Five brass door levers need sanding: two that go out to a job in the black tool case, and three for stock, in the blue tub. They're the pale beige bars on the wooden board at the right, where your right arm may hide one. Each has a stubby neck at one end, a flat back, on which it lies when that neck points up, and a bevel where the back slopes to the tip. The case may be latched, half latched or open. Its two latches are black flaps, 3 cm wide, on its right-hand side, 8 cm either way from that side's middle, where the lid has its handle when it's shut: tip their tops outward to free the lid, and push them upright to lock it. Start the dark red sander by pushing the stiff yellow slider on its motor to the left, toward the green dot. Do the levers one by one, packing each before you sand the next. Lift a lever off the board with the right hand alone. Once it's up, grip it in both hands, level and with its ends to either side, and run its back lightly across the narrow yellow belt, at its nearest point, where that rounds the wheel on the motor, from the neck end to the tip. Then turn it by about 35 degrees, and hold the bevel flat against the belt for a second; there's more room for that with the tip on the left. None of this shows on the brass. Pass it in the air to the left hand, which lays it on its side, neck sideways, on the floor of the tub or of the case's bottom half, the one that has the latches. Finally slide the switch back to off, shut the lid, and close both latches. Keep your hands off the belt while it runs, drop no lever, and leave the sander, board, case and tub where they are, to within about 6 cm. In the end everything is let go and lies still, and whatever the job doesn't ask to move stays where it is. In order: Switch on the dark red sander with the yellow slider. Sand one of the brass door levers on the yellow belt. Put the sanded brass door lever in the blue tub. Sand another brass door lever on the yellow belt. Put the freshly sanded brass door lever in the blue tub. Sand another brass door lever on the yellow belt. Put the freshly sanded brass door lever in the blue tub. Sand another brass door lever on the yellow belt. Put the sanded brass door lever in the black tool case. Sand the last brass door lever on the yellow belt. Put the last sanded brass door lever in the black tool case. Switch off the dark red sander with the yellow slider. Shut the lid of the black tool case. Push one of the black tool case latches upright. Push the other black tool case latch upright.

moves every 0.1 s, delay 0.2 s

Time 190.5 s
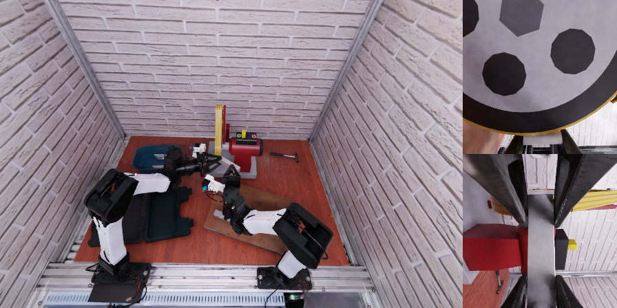C550 R511666375506503600500400503027 L501669383596499528500400498027

hold
hold
hold
hold
hold
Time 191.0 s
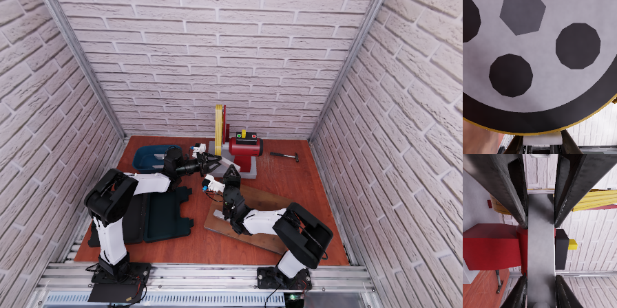C550 R511666375506503600499400503027 L501669383596499528500400498027

hold
hold
hold
hold
hold
